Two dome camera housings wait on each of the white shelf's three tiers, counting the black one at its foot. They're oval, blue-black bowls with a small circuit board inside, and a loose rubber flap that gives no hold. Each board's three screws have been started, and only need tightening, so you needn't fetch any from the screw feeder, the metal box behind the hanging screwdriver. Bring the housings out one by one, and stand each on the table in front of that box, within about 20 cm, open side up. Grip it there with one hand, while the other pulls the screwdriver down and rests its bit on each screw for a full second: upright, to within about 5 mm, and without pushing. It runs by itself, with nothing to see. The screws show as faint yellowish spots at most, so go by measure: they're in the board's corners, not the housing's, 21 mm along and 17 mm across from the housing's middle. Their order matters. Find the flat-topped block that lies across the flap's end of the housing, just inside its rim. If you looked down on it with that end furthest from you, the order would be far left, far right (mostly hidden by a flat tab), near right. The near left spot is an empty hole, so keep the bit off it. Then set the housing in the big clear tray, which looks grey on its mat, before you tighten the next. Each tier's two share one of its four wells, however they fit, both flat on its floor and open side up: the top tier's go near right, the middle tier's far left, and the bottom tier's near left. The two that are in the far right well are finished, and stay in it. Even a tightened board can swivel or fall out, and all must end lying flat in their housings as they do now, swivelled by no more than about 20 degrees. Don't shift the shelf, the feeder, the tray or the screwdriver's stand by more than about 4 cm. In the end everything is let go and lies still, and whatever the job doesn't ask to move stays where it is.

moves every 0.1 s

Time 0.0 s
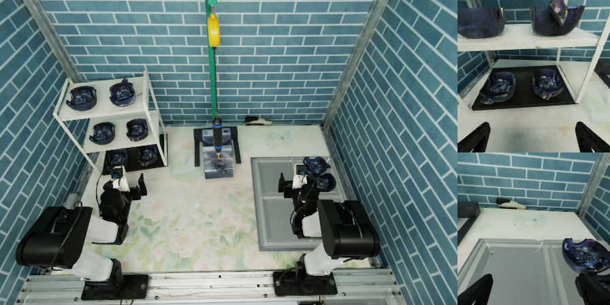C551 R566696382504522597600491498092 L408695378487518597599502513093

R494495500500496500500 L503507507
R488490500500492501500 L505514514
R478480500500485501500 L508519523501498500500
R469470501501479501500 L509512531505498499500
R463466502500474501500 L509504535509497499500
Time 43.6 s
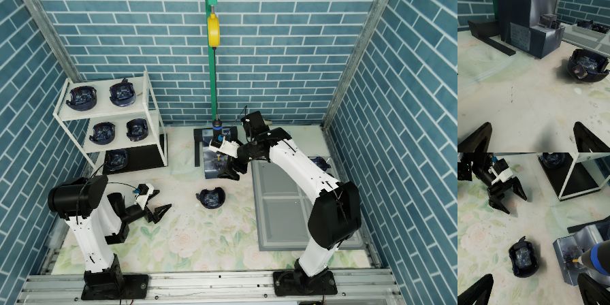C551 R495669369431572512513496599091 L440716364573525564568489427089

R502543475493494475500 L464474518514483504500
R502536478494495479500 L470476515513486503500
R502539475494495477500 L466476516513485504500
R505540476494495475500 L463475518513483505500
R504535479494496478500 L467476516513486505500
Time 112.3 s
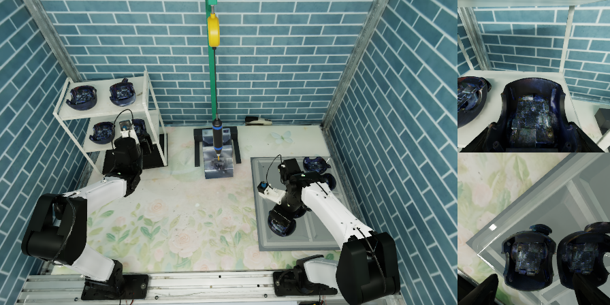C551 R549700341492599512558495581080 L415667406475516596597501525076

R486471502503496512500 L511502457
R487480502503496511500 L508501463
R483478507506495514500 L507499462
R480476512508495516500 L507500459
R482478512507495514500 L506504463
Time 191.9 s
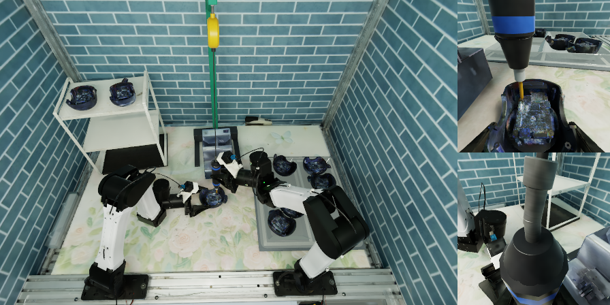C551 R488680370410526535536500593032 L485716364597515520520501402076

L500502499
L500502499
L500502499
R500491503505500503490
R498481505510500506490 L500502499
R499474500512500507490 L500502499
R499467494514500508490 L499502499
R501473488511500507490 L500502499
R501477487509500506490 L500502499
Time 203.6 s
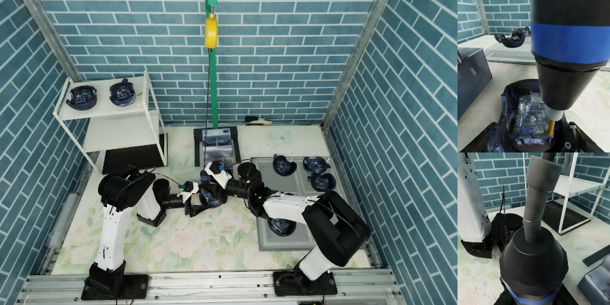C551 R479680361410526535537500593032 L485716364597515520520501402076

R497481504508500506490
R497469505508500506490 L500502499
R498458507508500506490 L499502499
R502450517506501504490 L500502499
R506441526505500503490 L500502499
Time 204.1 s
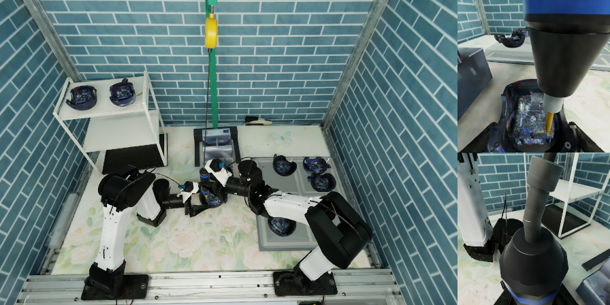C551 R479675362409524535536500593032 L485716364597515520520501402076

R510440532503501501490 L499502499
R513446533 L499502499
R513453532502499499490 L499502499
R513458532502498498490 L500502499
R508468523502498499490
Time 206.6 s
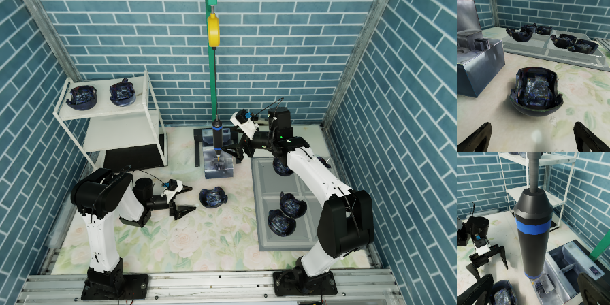C551 R500652385412535533535498594091 L469711361595519526528493404089

R497529471492492485500 L482464505508490499500
R494529472492491483500 L482463512507485499500
R493534473492491480500 L479460517507480500500
R495531478492494482500 L481467515506483500500
R496536476492494480500 L479463518506480500500
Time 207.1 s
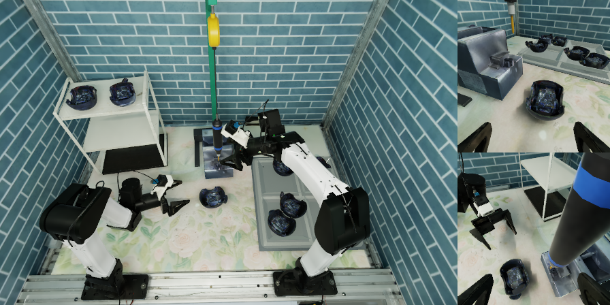C551 R498660377418553522524498597091 L463699363588518543544496410089

R498538474492493478500 L477464520505478500500
R498531479494494481500 L480469516504481500500
R498533477494494480500 L477465517505480500500
R499535475494494478500 L474466518503477501500
R499529478495495481500 L477470515503481501500
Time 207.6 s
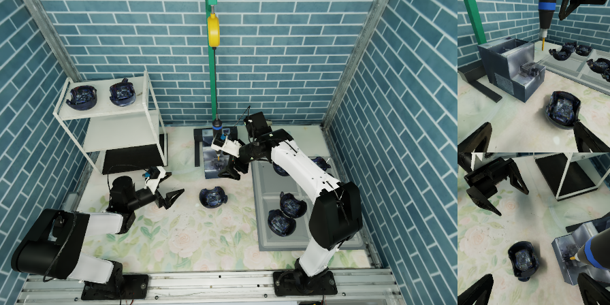C551 R495669370430570513515498599091 L456687367576518562564497423089

R500532477495494480500 L476466516504479501500
R501534476495494478500 L474466518503477501500
R501528479495495481500 L478468517504481500500
R500530477496494479500 L478458519506479500500
R502531476496494477500 L476455520506478500500
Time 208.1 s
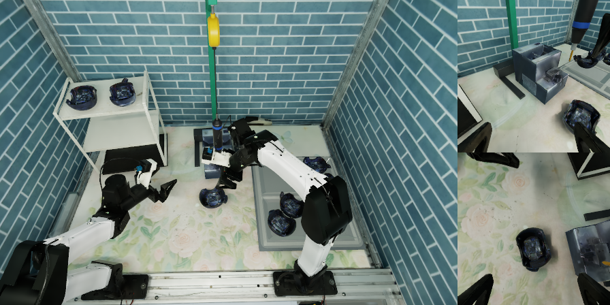C551 R493679364445584506507498600091 L448680370559522578580496441089

R503527479497495481500 L480457517506481500500
R503530478497494479500 L478451519508480500500
R505531479498494478500 L477452520506478501500
R504527481498494480500 L480456518506481501500
R501531485498493479500 L479449519508480500500
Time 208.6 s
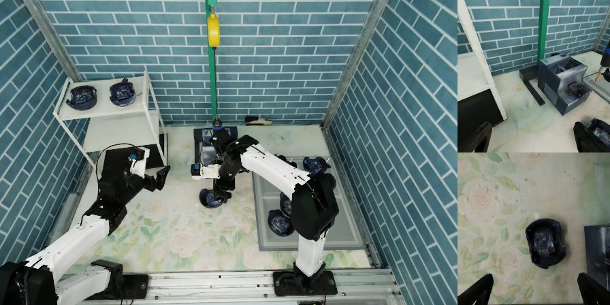C551 R490687358462593501498498600091 L442670375541523588591498458089

R501533492499493478500 L476448519507478500500
R501530495499493481500 L479451518508480500500
R500533501499492481500 L478446518508479500500
R499534508500491482500 L476446519508478500500
R498530511500492484500 L478448518508480500500
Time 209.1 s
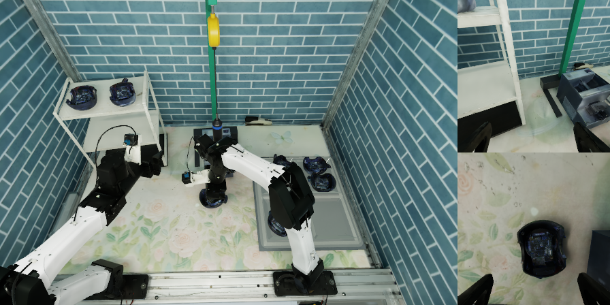C551 R486698361480598500489497599091 L436659380520524595598500480089

R500526507499493486500 L477447519508479500500
R504520503499494488500 L476449519507477500500
R505512499498495491500 L479452517507480500500
R507509494498496492500 L477449516507479500500
R508507491497497493500 L475449515507478499500
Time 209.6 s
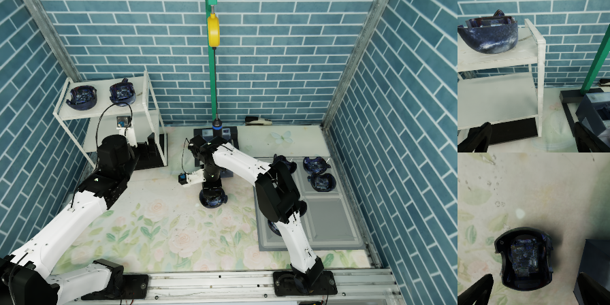C551 R484705367487599502483496598091 L428645387494523597600502505089

R508506489497498494500 L478451515507480499500
R508506489497499494500 L480456515507482499500
R507506489496499494500 L481463514506484500500
R507506489496499494500 L484466513506486500500
R506505490497499495500 L486468512507488499500
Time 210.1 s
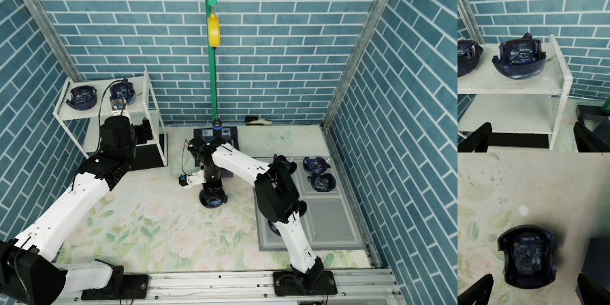C551 R485705366490600501481498598091 L422636393476523594597504524089

R505504493498499497500 L488469510508490499500
R503502496 L491472507508493499500
R503502498 L493474508508495499500
R502502498 L494476509508497499500
R502502498 L494476512508497498500
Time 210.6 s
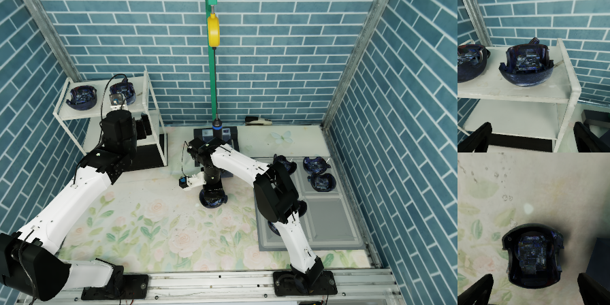C551 R485706364492600499481499598091 L421635395471524593596505529089

R502501499 L494477513508497498500
L493476513509497498500
L494476510509498499500
R500498501 L495475507509499499500
L496473506510499498500
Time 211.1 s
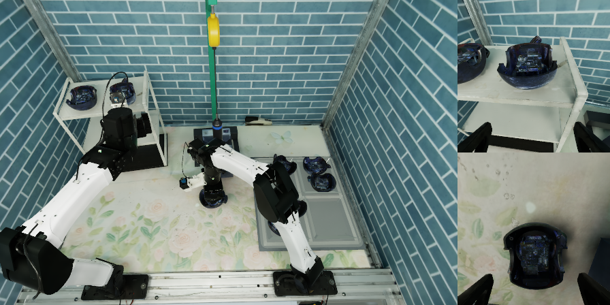C551 R486706364493600499481500598091 L420635397469525592595505530089

L497473506510499498500
R499498501 L497473506510499499500
R499498501 L497473506510499498500
R499498501 L498475505509499499500
R499498501 L499482504508500499500
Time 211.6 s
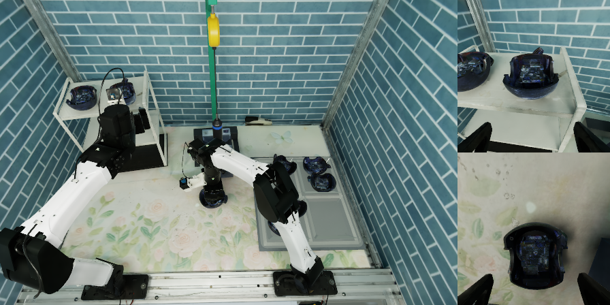C551 R486707364493600499481500598091 L419631398469520593595502531089

R499498501 L500489503505500500500
R499498501 L500495502
R499498501
R499498501
R499498501
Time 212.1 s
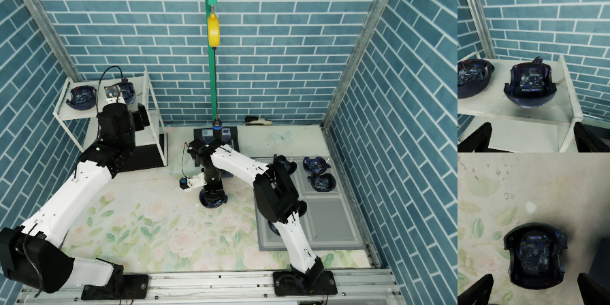C551 R486707364493600499481500598091 L419628399469517594595501531089

R499498501
L500502500
R499498501
R499498501
hold
L500502500
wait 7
R499508501
R499517501500499500500
R500517500
R502523498
R502525498
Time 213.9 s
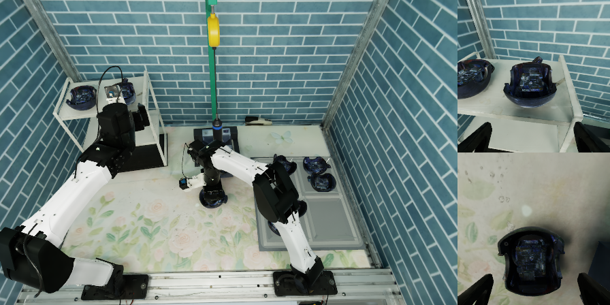C551 R485709365491600500481498598091 L419628399469517594595501531089

R503527497498499498500
R503527497498499498500
R503527496498499498500
R503526496497499497500
R504524496497499497500
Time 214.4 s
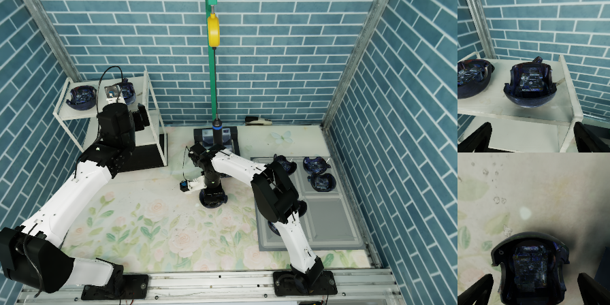C551 R485712365490600501481497598091 L419628399469517594595501531089

R504524496497499497500
R505527495496499497500
R506528494496499496500
R505525494496499496500
R505524493496498496500
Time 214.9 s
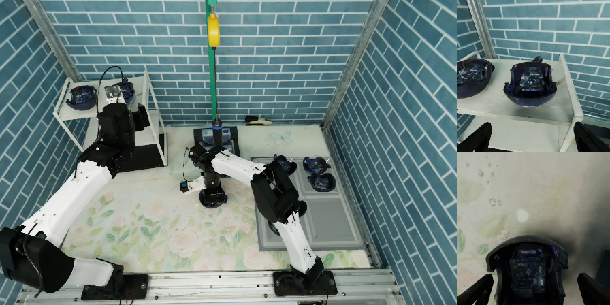C551 R484714366489599502480495598091 L419628399469517594595501531089

R506523493496499496500
R507523493495499495500
R507522493495499495500
R507522493495499495500
R506519494496499496490
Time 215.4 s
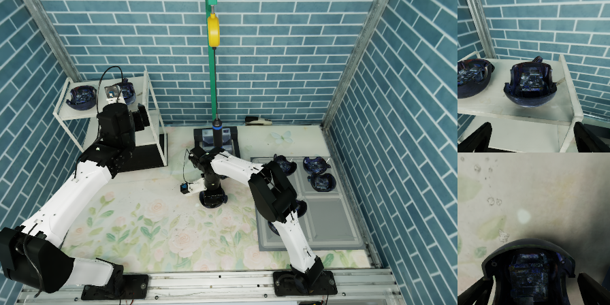C551 R485717365491600500480498598089 L419628399469517594595501531089

R504513495497499497490
R501505498499500499495
hold
hold
hold
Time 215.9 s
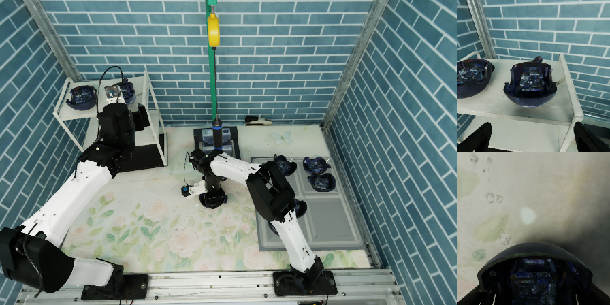C551 R485720364493600499479500598082 L419628399469517594595501531089

R500499500500500500482
R500499500500500500482
R500499500500500500488
R500499500500500500489
R500499500500500500489
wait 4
R501487500
R501474500
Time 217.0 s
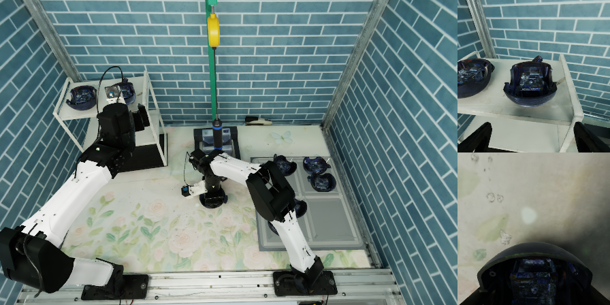C551 R486719364494600498479500598076 L419629399469517594595501531089

R515461500500505501490
R528451500501510501490
R541452499502515501490
R547456499502517501490
R547466499502517501490
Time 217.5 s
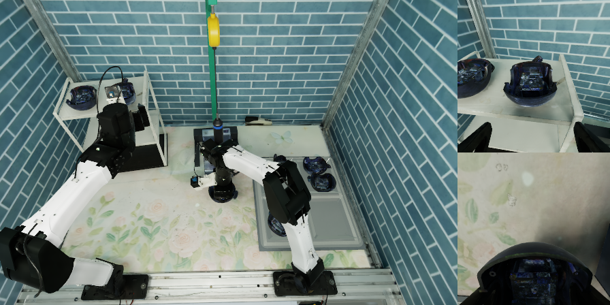C551 R497707364493600499492500600076 L419629399469517594595501531089

R534478499501513501490
R534483503501514500490
R535484507502515501490
R541482510502517501490
R533482509503514501490
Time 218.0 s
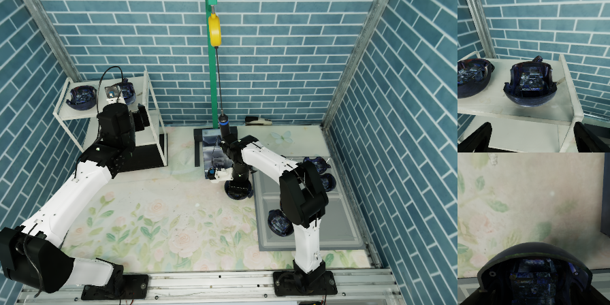C551 R510704366494600499509502600076 L419629399469517594595501531089

R531484512503513501490
R532488514503514501490
R538490516502516500490
R532489514502513501490
R531488514503513501490
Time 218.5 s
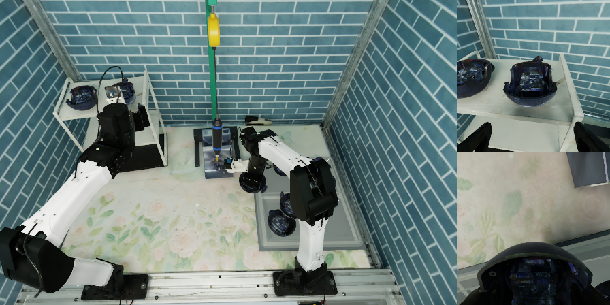C551 R525703374494600500529502596076 L419629399469517594595501531089

R532488515503514501490
R536488518503516500490
R529488515503513500490
R526490514503512500490
R523492513503510500490
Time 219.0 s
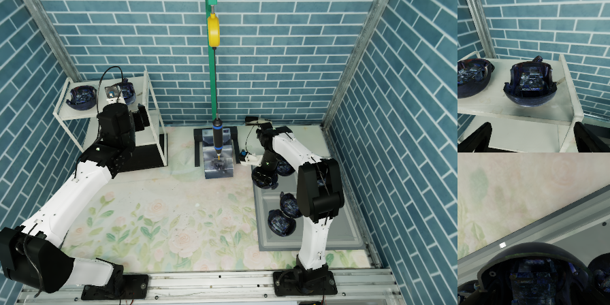C551 R537703378494600501544502590076 L419629399469517593595501531089

R523494513503510500490
R522495513503510500490
R518496512503509500490
R512496511503506500490
R509497511503505500490
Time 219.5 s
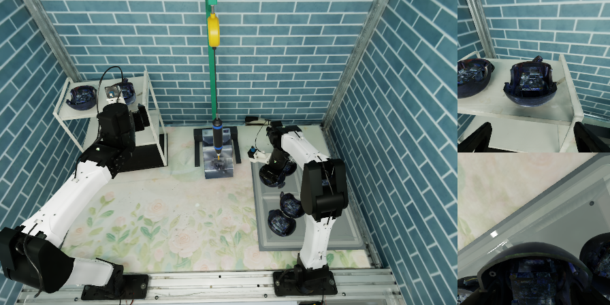C551 R545703381494600502553502585076 L419629399469517593595501531089

R509498511503505500490
R509498511503505500490
R509498511503505500490
R509498510503505500490
R507498510503504500490
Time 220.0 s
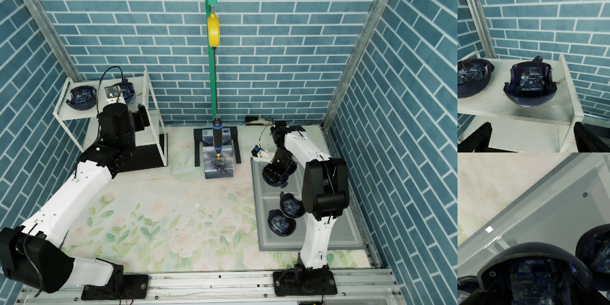C551 R548704382494600502556502583076 L419629399469517593595501531089

R504497509504503500490
R502497508503502500490
R501497507503502500490
R501497506503502500490
R501497506503502500490
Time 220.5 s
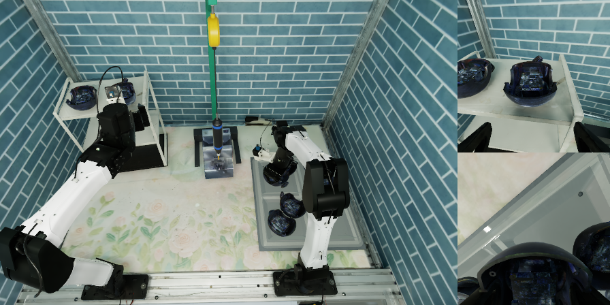C551 R548704383494600503557501582076 L419629399469517593595501531089

R501497505
R502497504
R501497503
R501497502
R500497501
R500498501
R500498501
R500498501
R500498500
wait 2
R500506500 L495501508
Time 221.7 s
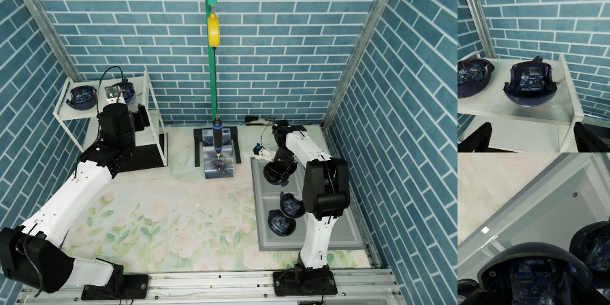C551 R549704384494600504559500581076 L419629399469517593595502531089

R501514500 L491503517
R501522499 L488503524
R501528496 L490496527
R501524496 L496485519505503499500
R501523498 L498481517506503499500
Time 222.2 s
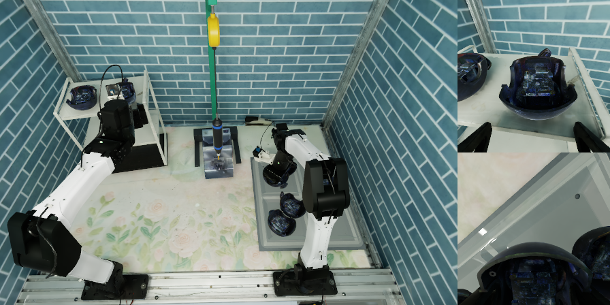C551 R549708384494600507559498581076 L414634406467521592594503534089

R501524498 L498483515505503499500
R501526495497500499490 L498483516505503500500
R502526494496500499490 L498483515505503500500
R501524494496500499490 L499484513505502500500
R501522494496500500490 L499484512504502500500
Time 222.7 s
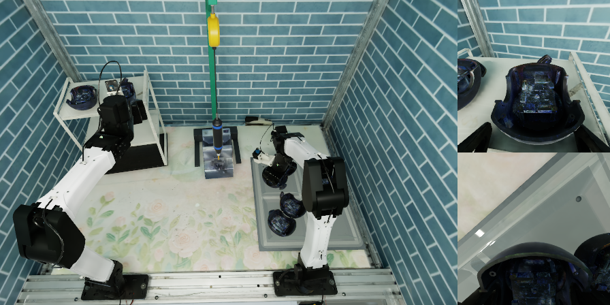C551 R549712385494600508559497581076 L413634411468520592595502533089

R501522493496500500490 L499485511504502500500
R501522493495499500490 L498485511504502500500
R501521492495499500490 L498486509504502500500
R501519492495500500490 L499486507503502500500
R501516492496500500490 L500487505503502500500
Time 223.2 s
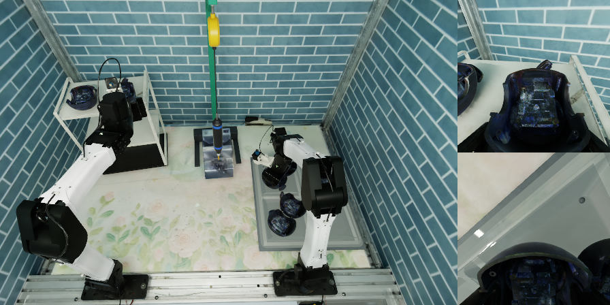C551 R549714385494600508559497581076 L412633414468520593595501532089

R501515492496500500490 L501487504503501501500
R501515491496500500490 L500488502503501501500
R501514491495499500490 L500487502503501501500
R501512492496500500490 L501487502503501500500
R501508495 L500488502503501500493
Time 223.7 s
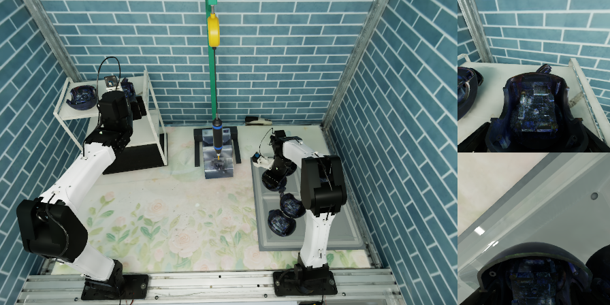C551 R549717384495600505559499581076 L412632414468519593595501532088

R500503497 L501492502502501500493
R500502497 L501497501501501500495
R500502497
R500502497
R500502498
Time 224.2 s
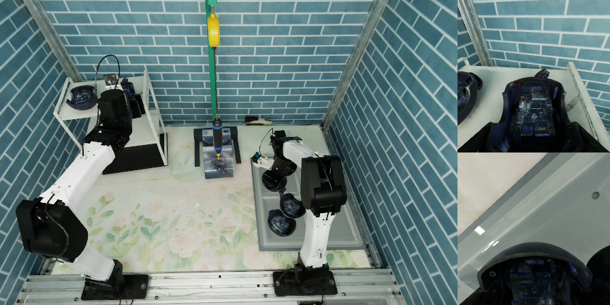C551 R549717384494600505559499581076 L412630415469518593595501531082

R500502498499499500514 L500500500501500500482
R500502498499499500506 L499500500500500500482
R500502498 L499501500500500500488
L500500500500500500489
L500501500500500500489
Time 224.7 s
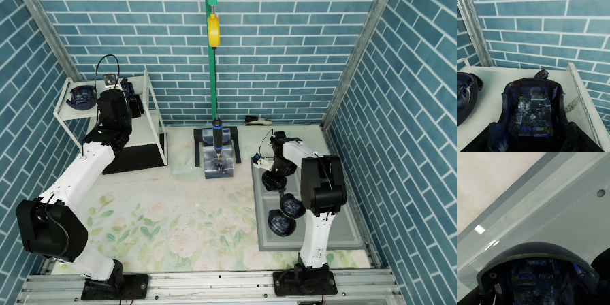C551 R549718383495600505559499581081 L412630415469517594595501531076

hold
R499499501
R499498502
R499498502
R499498502
R500498502
R499498502
R499498502
R500498502
R500498501
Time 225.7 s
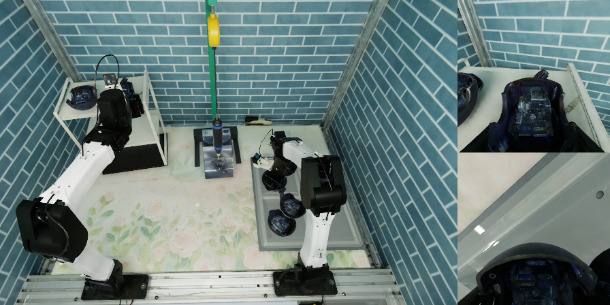C551 R549718384494600505558499581081 L412630415469517594595501531076

R500499500
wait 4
R500490500 L500496498
R500480501 L501491496
R500469501 L503487489
R500462499 L506482481
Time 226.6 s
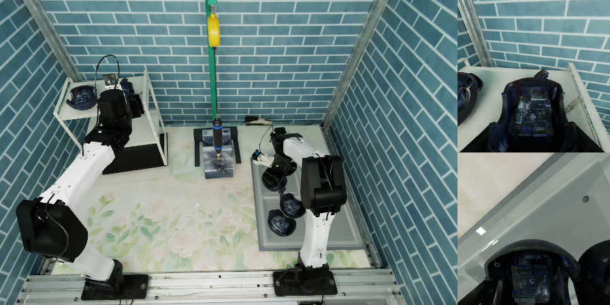C551 R549713385494600505558499581081 L412630415469517594595501531076

R498456495501500502500 L508481471
R496449492503500504500 L510481463
R495448491504499505500 L509482461
R489450490508498510500 L509488457
R484455490510497514500 L509494455
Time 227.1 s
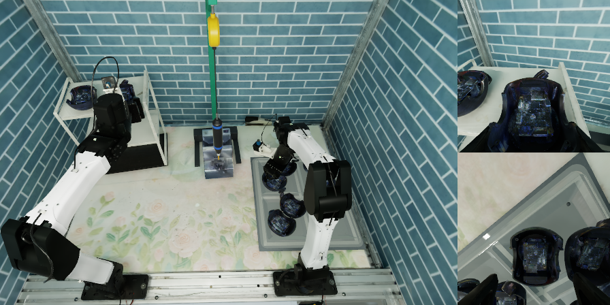C551 R547698385488599510557499582081 L417625403471516594596502529076

R485467490509497513500 L507497462
R482470490510496515500 L506496461
R479471490510495517500 L506496458500497499490
R481475493510496515500 L506499463
R480470496512496517500 L509504463500502499490
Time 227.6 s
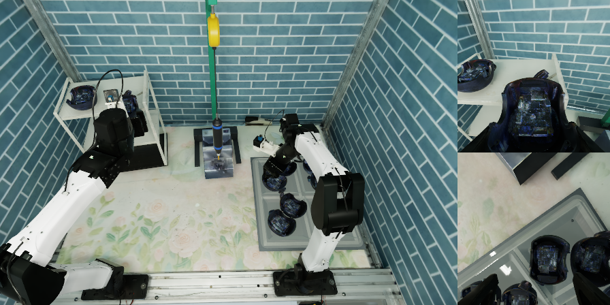C551 R541688381470594518554501584081 L423625390473516595596503527076

R479469497513496518500 L511512466500505498490
R481471497512496517500 L512517468499506499490
R478468497513496518500 L518518475501511498490
R475466498514495519500 L521520480502515497490
R477469498512496517500 L520519485502515497490
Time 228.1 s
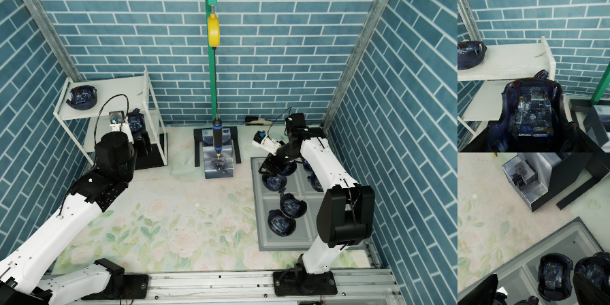C551 R534678380452584526550501586081 L428636380483520597599504516076

R475467500513496518500 L525518486503518497490
R472466501513496520500 L529516486504521497490
R474469500511496518500 L527514486504519498490
R471466501512496520500 L528514486504521498490
R467463502512495521500 L530514486505522497490
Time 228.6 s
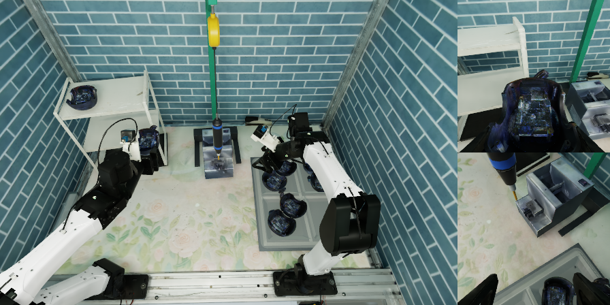C551 R527670380436569533547501588081 L436649375505522598600503494076

R468466501511495519500 L527512486505520497490
R465462503512495520488 L529514485505521497490
R463461503513495521488 L530513485505521497490
R466463502512495519494 L527511486505520497490
R464461503512495520500 L528512487505521497490
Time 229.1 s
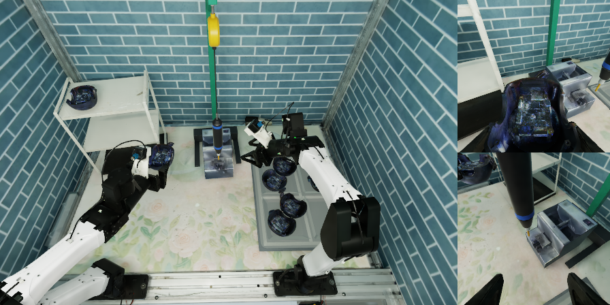C551 R515661382422551535542502591070 L445662369528523593596501471076

R462458505512495521500 L530512487506522497490
R465462503511495519500 L527509489506520497490
R464466506510496516500 L528513491505521497490
R462472509508497513500 L529514493506522497490
R466480509506498510500 L526512494505519497490
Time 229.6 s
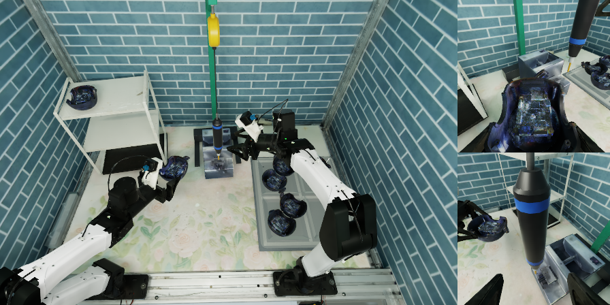C551 R502652384412534534536502593070 L455674365550524583586499449076

R468486511505499507500 L527513495506521497490
R472485514505501505500 L529510497507522496490
R476483514506502504500 L525507498507520496490
R479483513506503504500 L527510496507521496490
R481486512505503503500 L529508497508523495490
